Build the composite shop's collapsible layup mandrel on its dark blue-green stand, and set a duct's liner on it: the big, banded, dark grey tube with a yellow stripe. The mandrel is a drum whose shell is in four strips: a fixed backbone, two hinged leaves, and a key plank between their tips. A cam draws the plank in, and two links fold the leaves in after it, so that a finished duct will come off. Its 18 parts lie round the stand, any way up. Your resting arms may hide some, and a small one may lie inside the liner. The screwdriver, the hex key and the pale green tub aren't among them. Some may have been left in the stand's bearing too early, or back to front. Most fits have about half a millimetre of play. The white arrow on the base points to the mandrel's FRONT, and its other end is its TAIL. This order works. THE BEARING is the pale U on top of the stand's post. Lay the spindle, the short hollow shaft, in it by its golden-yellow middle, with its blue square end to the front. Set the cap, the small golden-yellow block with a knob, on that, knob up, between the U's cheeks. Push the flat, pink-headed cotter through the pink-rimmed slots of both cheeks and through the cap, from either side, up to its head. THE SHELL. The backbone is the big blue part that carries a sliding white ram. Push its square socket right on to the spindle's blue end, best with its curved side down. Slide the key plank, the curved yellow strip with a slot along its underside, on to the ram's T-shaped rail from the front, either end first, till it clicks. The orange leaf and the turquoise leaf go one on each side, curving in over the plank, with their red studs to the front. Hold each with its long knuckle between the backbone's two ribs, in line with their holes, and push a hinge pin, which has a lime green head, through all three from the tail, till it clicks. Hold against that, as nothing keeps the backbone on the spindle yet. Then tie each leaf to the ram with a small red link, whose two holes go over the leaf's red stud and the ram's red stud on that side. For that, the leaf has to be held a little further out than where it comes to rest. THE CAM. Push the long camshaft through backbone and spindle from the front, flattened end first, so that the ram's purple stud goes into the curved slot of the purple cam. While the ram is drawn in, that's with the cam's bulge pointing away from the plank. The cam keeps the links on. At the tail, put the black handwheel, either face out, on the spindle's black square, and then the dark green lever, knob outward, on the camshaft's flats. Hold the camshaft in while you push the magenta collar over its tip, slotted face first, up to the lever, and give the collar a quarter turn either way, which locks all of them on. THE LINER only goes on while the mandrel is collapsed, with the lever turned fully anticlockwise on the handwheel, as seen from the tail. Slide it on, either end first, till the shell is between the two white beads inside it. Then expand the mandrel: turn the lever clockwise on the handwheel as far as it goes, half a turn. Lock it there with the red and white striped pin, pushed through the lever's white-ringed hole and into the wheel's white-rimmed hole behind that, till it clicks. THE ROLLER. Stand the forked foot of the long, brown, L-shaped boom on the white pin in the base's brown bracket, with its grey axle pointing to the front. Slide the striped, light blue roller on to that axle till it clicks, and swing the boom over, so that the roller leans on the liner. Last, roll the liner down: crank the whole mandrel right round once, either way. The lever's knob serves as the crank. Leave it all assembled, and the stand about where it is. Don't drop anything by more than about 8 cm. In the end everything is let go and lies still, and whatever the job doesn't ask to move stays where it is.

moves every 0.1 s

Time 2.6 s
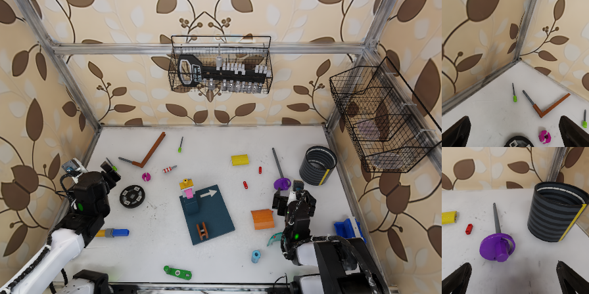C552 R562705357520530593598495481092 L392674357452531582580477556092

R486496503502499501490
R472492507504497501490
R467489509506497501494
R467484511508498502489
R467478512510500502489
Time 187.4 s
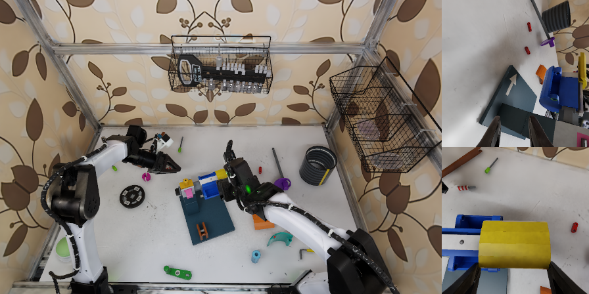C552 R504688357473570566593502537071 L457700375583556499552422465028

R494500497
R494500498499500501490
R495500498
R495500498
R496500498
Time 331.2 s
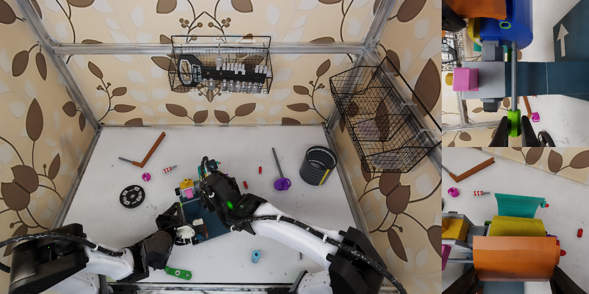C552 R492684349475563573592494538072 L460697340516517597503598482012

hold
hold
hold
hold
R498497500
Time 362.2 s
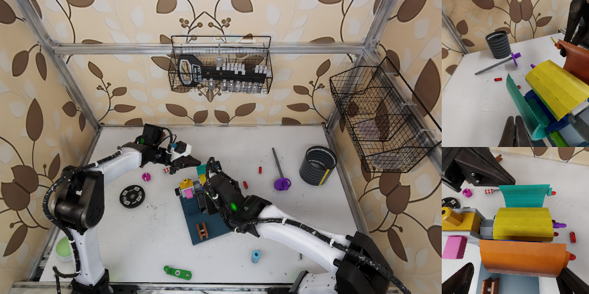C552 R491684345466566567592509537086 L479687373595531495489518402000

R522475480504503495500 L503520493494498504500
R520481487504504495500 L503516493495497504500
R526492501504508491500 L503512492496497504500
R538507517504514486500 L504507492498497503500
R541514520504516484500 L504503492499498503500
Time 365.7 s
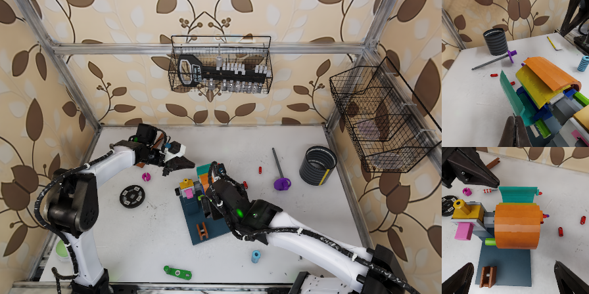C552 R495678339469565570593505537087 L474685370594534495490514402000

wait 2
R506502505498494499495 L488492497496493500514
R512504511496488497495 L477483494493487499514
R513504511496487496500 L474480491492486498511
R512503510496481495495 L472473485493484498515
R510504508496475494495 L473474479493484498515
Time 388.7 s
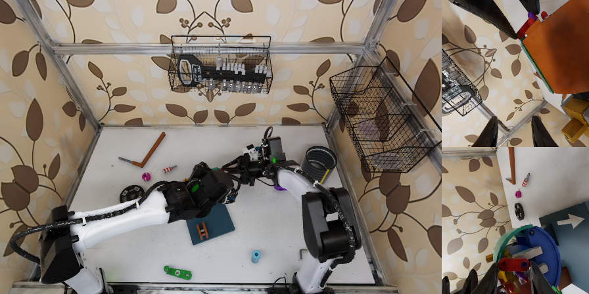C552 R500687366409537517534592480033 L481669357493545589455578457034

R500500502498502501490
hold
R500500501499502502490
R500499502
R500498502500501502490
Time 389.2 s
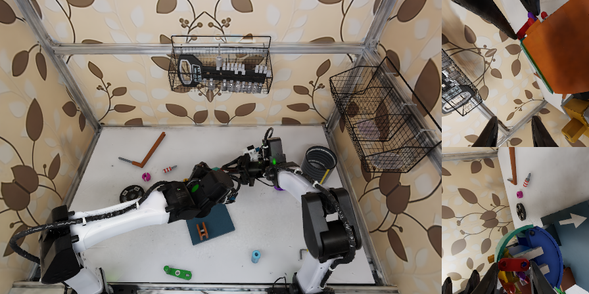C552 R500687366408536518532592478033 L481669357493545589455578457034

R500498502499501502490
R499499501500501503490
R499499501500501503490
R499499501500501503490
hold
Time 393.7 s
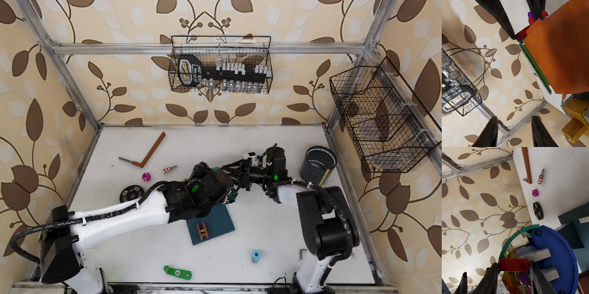C552 R499687366404517524510595470033 L481668357493545589455578457034

R495499493501496501490
R494499492501496502490
R493499490501495502490
R492499489501494502490
R491499488500494502490
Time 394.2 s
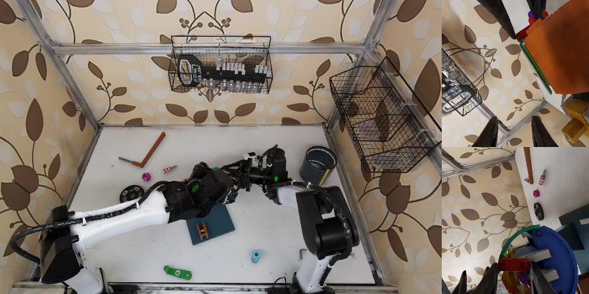C552 R499687366404516524509595472033 L481668357493545589455578457034

R491499488499493502490
R491499488499494501490
R491499488499493501490
R491499488499494501490
R491499488499493501490
R491499488499493501490
R491499489499494501490
R491499489499494501490
R492500489499494501490
R492500489499494501490
R492499489499494501490
R492499489499494501490
R492499489499494501490
R492499489499494501490
R492499489499494501490
R492499489499494501490
R492499489499494501490
R494500493499496501490
R496500496500498500490
R498501498500499500490
R500501500500500500490
R500501500500500500514
R499501500500500500511
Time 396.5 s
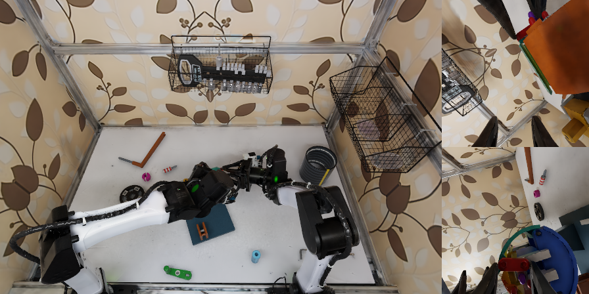C552 R498687365404516523509596472038 L481668357493545589455578457034

R499501500500500500509
R505502505
R505501505
R505501505
R512501501500502500500
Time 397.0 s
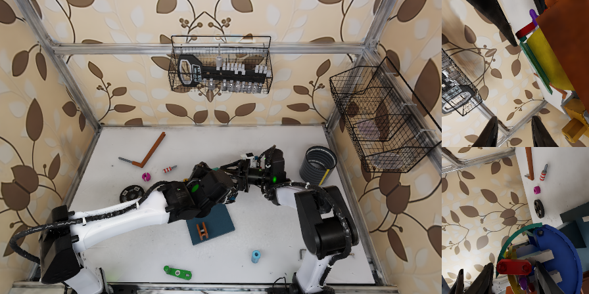C552 R497687364404515522509596472043 L481668357493545589455578457034

R518500499499501500500
R518500498
R519497498
R519495500502503499500
R520495502502504498500
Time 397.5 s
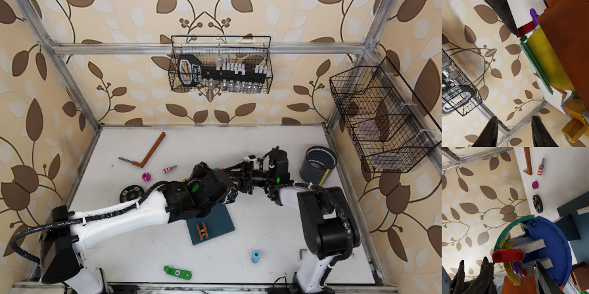C552 R501688362403515518509595470043 L481668357493545589455578457034

R520495503502505498500
R519492505503505498500
R519491505504505499500
R518491505504505499500
R516492505503505499500
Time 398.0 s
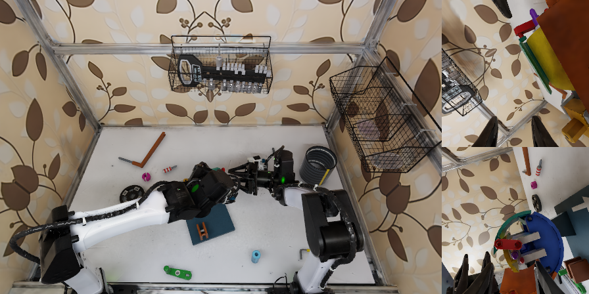C552 R504688361403515519508595469043 L481668357493545589455578457034

R513493505503505498500
R511493506503505498500
R510494506504505498500
R510493507504505498500
R510493507504505499500
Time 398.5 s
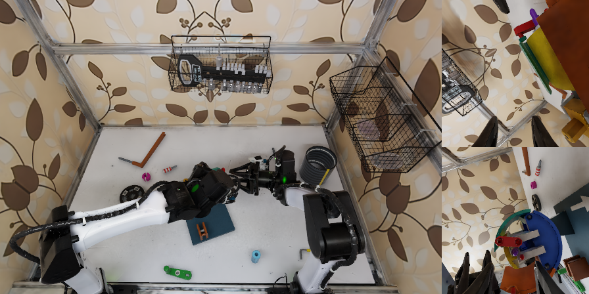C552 R506687361403515519509595470043 L481668357493545589455578457034

R509494507503505499500
R506497506502504499500
R502500504
R501501502
hold
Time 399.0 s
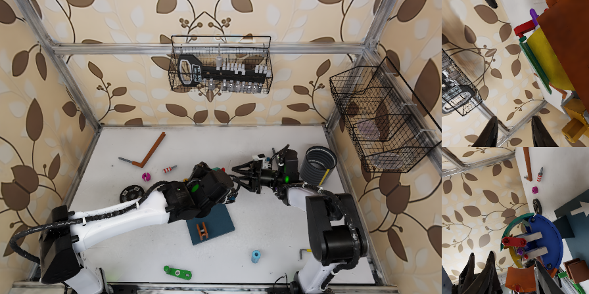C552 R507686362404515523508595471043 L481668357493545589455578457034

hold
hold
hold
hold
R497499505501500500476
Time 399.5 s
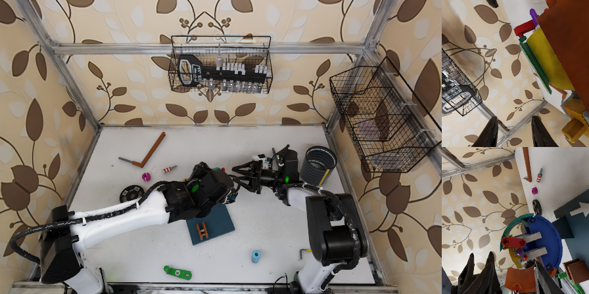C552 R507686362404516523508595471037 L481668357493545589455578457034

R494500509500500500476
R492500512500500500468
R490501516499500500480
R488502517498499500495
R486504516
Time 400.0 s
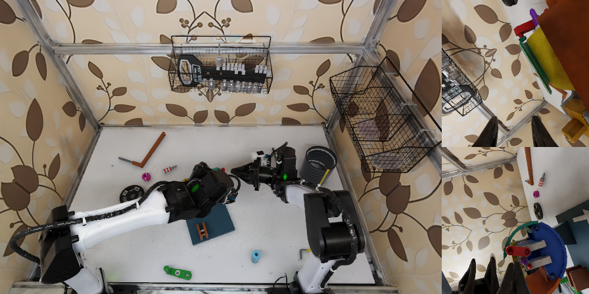C552 R506685366404516524509596473000 L481668357493545589455578457034

R490504512
R493504508
R493503506
R491503505
R489503504
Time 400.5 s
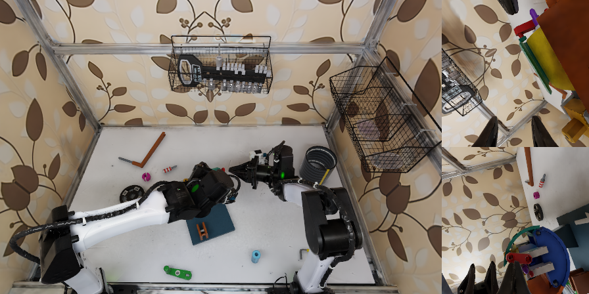C552 R504686367404516524509596473000 L481668357493545589455578457034

R489503504
R490503503
R492504503
R492505503
R493505502
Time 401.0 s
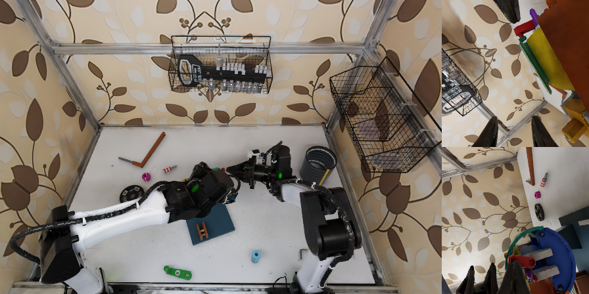C552 R502685367404516524509596474000 L481668357493545589455578457034

R493505502497500501500
R493506501497500501500
R493506501497499501500
R493508500496499500500
R493509499496499500500
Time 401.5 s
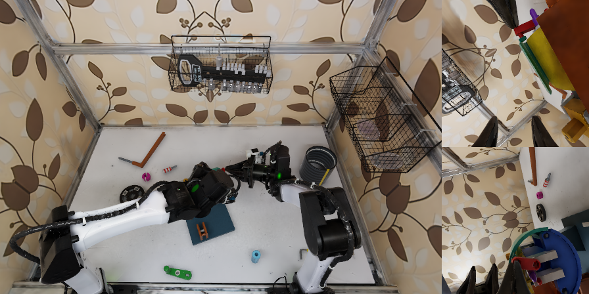C552 R501684367404515525508596475000 L481668357493545589455578457034

R492510499495499500500
R493509500495499500500
R494509500495499500500
R496510500495499500500
R497510500495499500500
R499510500495499500500
R501510501495499500500
R503510502495499500500
R505511501495498500500
R504511501495498500500
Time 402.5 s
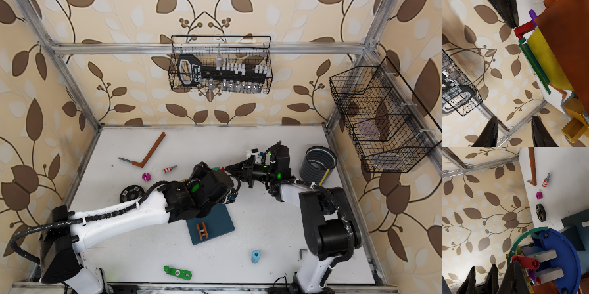C552 R502684367404515525508596474000 L481668357493545589455578457034

R505510502496498500500
R504509503496498500500
R506508504496498500500
R505508504497498500500
R502507504497498500500
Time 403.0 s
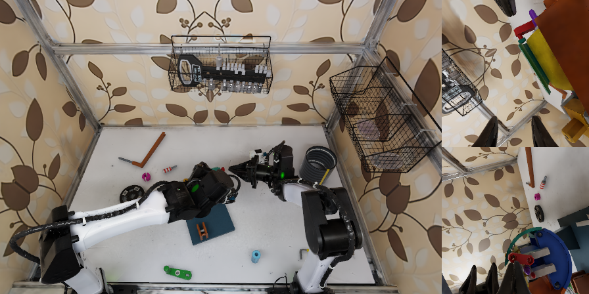C552 R504685368405516526509596473000 L481668357493545589455578457034

R499506503497497501500
R498505503497497501500
R498504503498498501500
R498503503
R498503502
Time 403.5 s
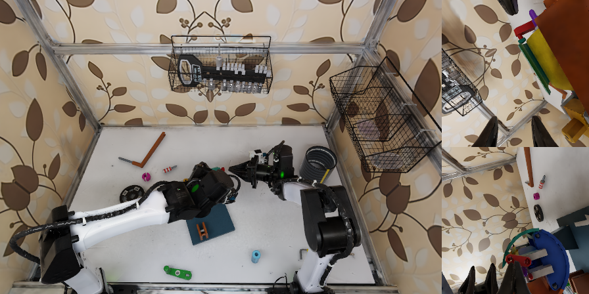C552 R504687368404516524509596472000 L481668357493545589455578457034

R499501501
hold
hold
hold
hold
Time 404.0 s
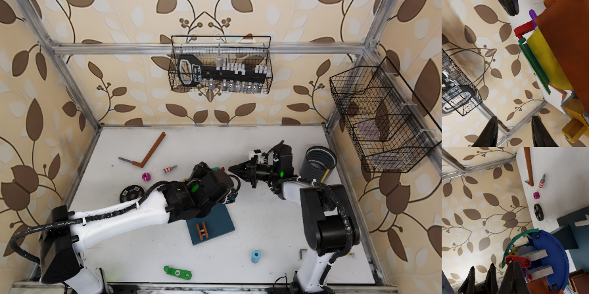C552 R504687368404515523508596472000 L481668357493545589455578457034

hold
R498500501
R495499501
R494498500
R493498500
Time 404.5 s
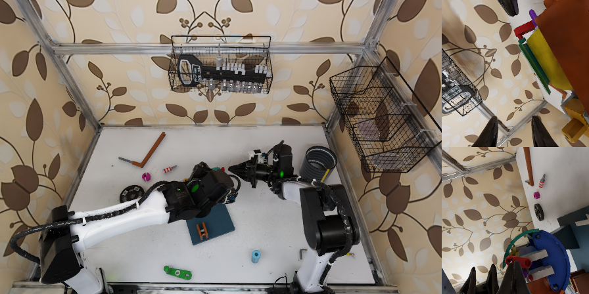C552 R504687368404515523508595471000 L481668357493545589455578457034

R492498500
R491498499
R493498500
R494499500
R495499500
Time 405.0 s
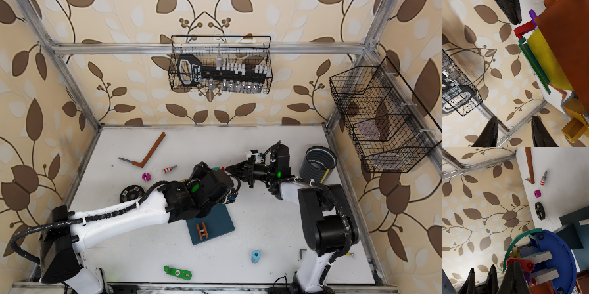C552 R502686368404515522508595471000 L481668357493545589455578457034

R495499499
R495499499
R496500498
R496500498501500499500
R495500497
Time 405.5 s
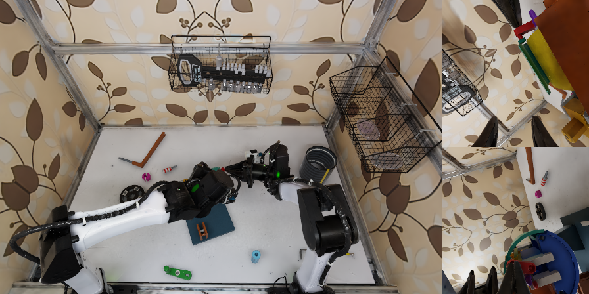C552 R501686368404515523508595471000 L481668357493545589455578457034

R495499496
R494499495
R494499494501499500500
R495499495
R496499495501499500500
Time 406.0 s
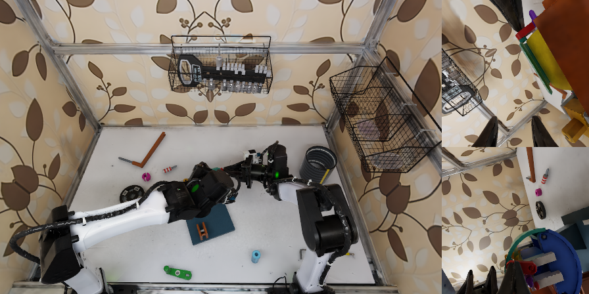C552 R500686367403515522508595471000 L481668357493545589455578457034

R496500494
R495500494
R495500493500498500500
R495500493
R495500493
R495500493
R495500493
R495500493
R495500494
R496500494
R496500494
R497500494
R497501494
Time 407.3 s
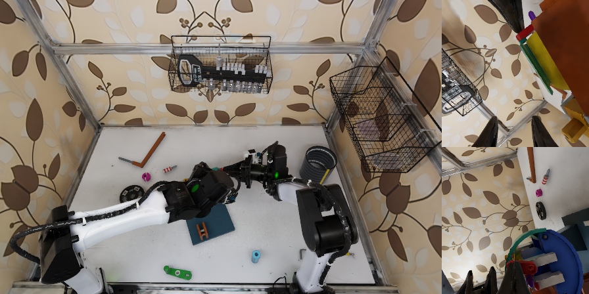C552 R499685367404515522508596472000 L481668357493545589455578457034

R497500494
R497500494
R497501495
R497501495
R497501496
R497501496
R497501496
R497501496
R497501496
R497501496
R497501496
R497501496
R498501497500499500500
R499501499
R500501499
R501501500
R502501500
R504501501
R507501501
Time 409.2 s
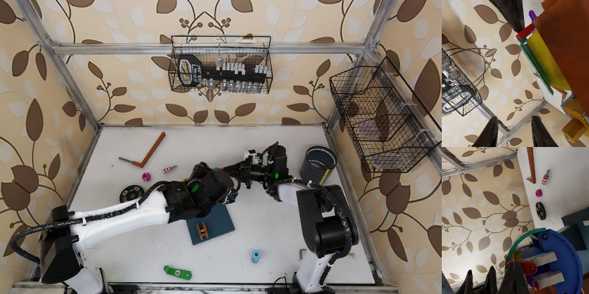C552 R499686367404515523508596472000 L481668357493545589455578457034

R510501502
R509501502
R511501504
R513500507
R515499509
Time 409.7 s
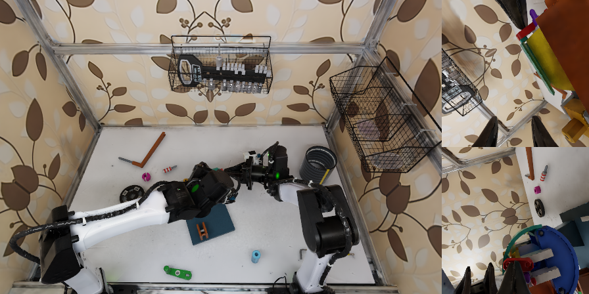C552 R500686365403515519509595471000 L481668357493545589455578457034

R517498512501502500500
R517497514502504500500
R517497520504506499500
R517496522505508499500
R517497522505508499500
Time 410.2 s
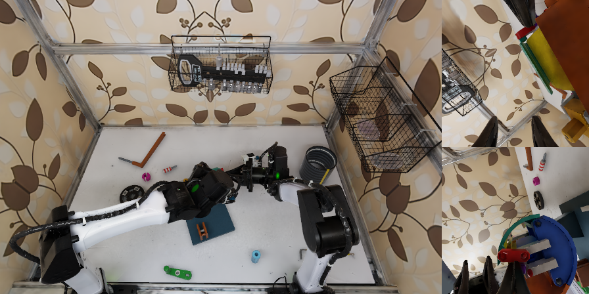C552 R500686363402514514509595469000 L481668357493545589455578457034

R517497523505508498500
R517496523505508498500
R515497521504508499500
R510500515502506499500
R504504508500504499500
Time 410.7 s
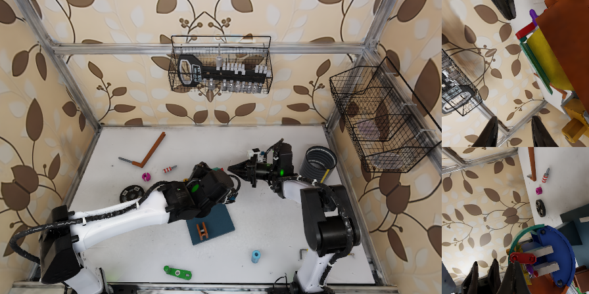C552 R504685367403514520508596472000 L481668357493545589455578457034

R501504505
R500502503
hold
hold
hold
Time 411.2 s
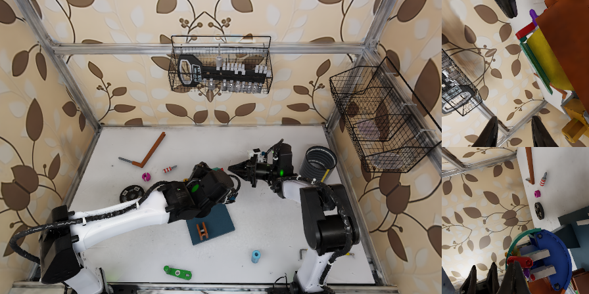C552 R504686368403515522508596472000 L481668357493545589455578457034

hold
hold
R504510503502503493514 L501491497501500499500
R509521507505506485507 L502482494502500498500
R514528509507507478506 L509481486505501492500
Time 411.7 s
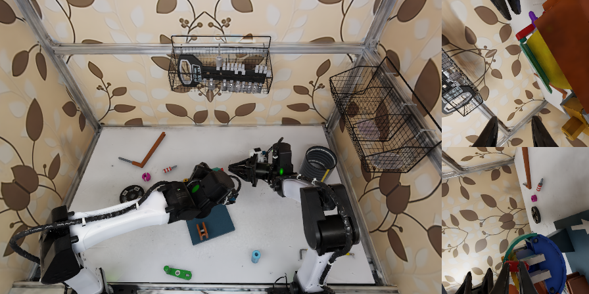C552 R505688370405520525514596475008 L482668356494545589455578457034

R517532508507508475500 L515482479509501486500
R519531506507507474505 L518493472510502481500
R520529504507506474500 L518502469511502478500
R517521502506504478500 L513503477510500480500
R517516502506503479500 L513506481509500479500
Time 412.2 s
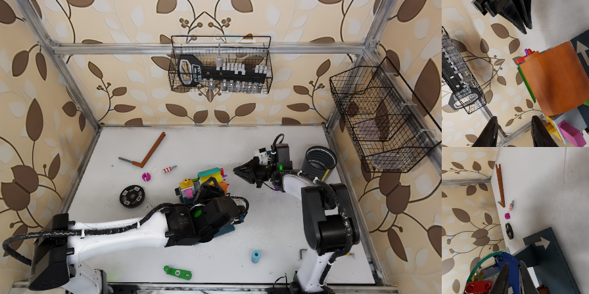C552 R510699374417543534538590479010 L490671344506538592464587466034

R516513502506502480500 L513509482509499477500
R515510502505502481500 L512511482508500478500
R516509502505501481508 L511515482507500477500
R516509502505501481508 L511518485506499476500
R515509501504500482500 L509520487505499477500
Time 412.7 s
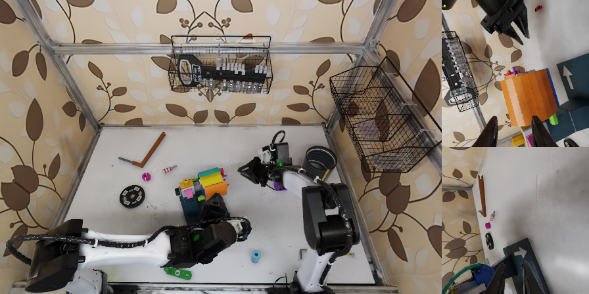C552 R515704377429558540556581483018 L494681336515530594480594473034

R515509501504500481500 L509526487503499480500
R516510501503500481500 L507532487502500482500
R515510501503500481500 L506534487502500483500
R515511501502499481508 L503536486501501484500
R514512500502499480508 L503534486501501484500
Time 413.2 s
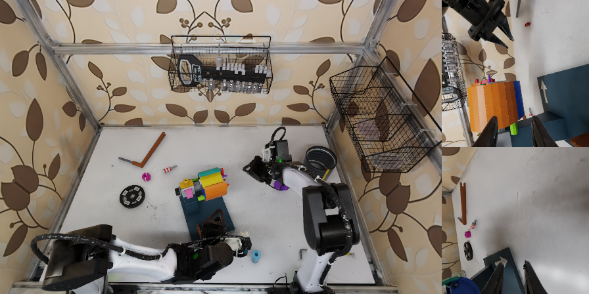C552 R521706380443569545571569485023 L496697330522527594491596474034

R514513500501499480500 L502533485500501483500
R516517501501499478500 L502519491501500486500
R519519502500499475500 L502507496501499488500
R522520503500499473500 L501496501501498490500
R523520503500498472500 L500495501501498492500
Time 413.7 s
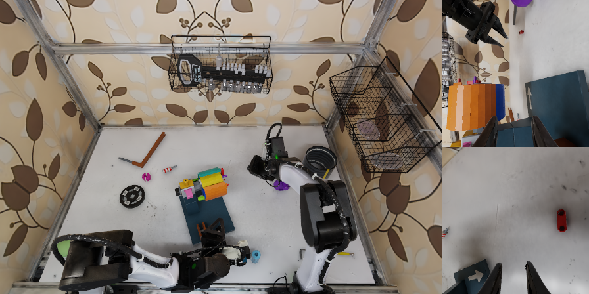C552 R527710383462579549586549488025 L497704327527525593501597474034

R524519503500498472500 L498498501500499495500
R523518502500498472500 L497499501500499497500
R518514500499499478500 L497501501
R515512499499499480500 L498500501
R514511499498499482500
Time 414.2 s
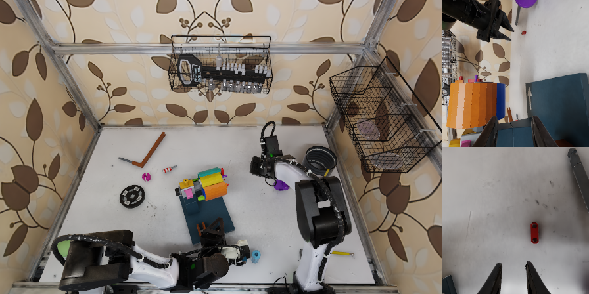C552 R533714386483585551596525489025 L497703327527524593504597474034

R513511500498499483500
R510510498498498486500
R509510497498498487500
R508510497497498487500
R507511498498498487500
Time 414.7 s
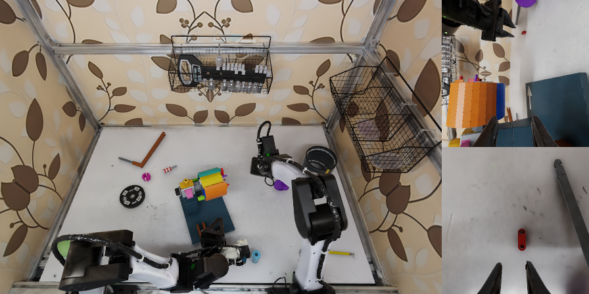C552 R536717388495586551599511490025 L497704327527524593504597474034

R506510498498498488500
R505508496497499491500
R504505497498499493500
R503503497498499495500
R502504495498499496500
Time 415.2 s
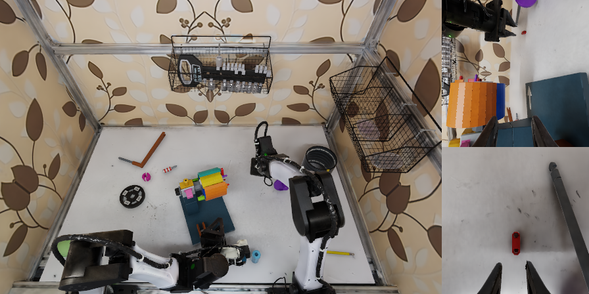C552 R537718389501586551599504490025 L497704327527524593504597474034

R501504495497499497500
R500504494497499497500
R500504494497499498500
R500504495
R501503497
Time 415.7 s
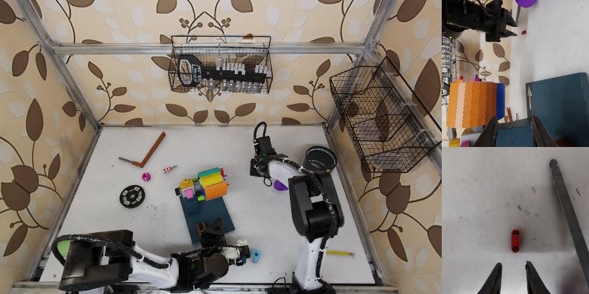C552 R537719388502587550600502491025 L497704327527524593504597474034

R501502498
hold
hold
hold
hold
R500505505501500500496
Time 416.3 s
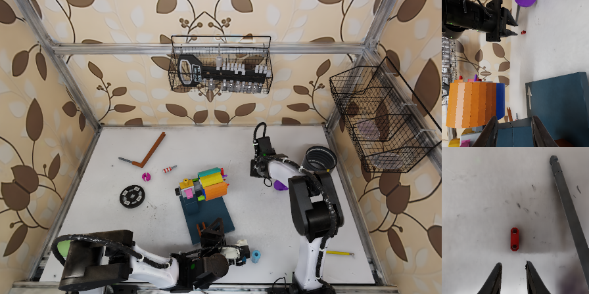C552 R537719387503587549600502491025 L497704327527524593504597474034

R501510510
R501515512
R502514514
R502510514503500501500
R502506515504500501500
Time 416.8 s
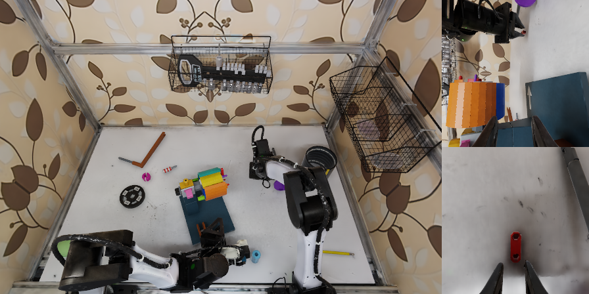C552 R537726389503588547600500492022 L497704327527524593504597474034

R502504514504501501500
R502504512503501501500
R502502509503501501500
R502500508503501501500
R503499506
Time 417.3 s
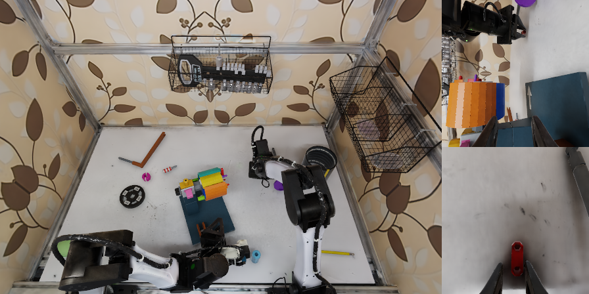C552 R537728391503588548600501492022 L497704327527524593504597474034

R503500505
R503500505502501501478
R503500505502501501478
R503500503501501501490
R501500502501500501490
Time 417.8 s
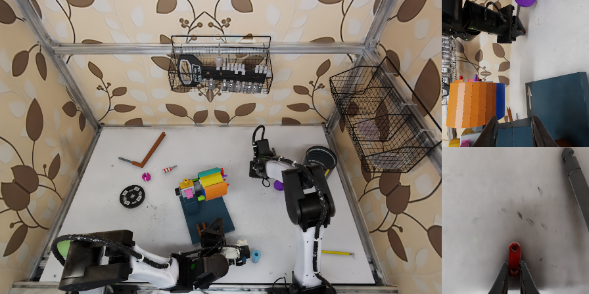C552 R538728392503587549600501491011 L497704327527524593504597474034

R500500501500500501490
R499493499
R499486496498500500490
R499474498499500500490
R499461500
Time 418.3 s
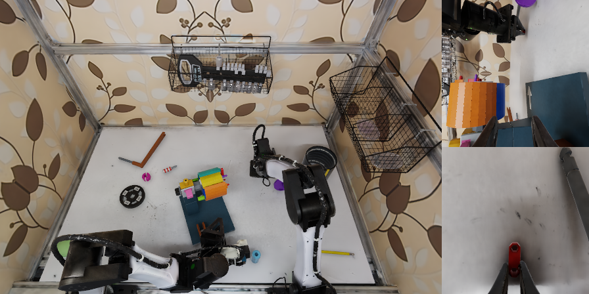C552 R538727392504588548600501491011 L497704327527524593504597474034

R498463501
R499468499
R499477497
R499484495
R499485497
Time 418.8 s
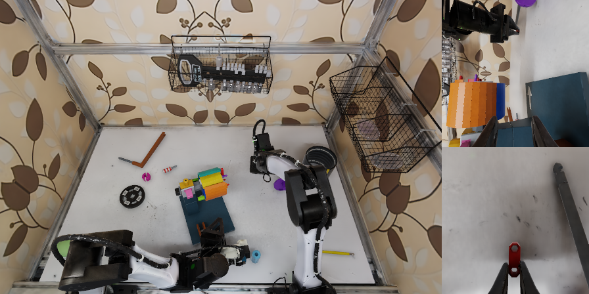C552 R538722393504588547600500491011 L497704327527524593504597474034

R499484498
R499485500503500501490
R499488501503500501490
R499494501
hold
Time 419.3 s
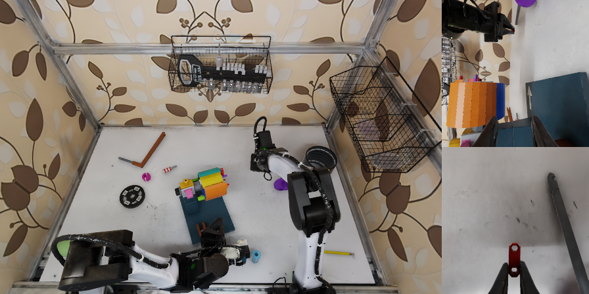C552 R538717393503587550600501491011 L497704327527524593504597474034

R500504499
R500504499
R500504499
R499504499
R499504499
R500504499
R500504499
R500504499
R500503498
R500503499
R500503499
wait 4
R495497491495504506490
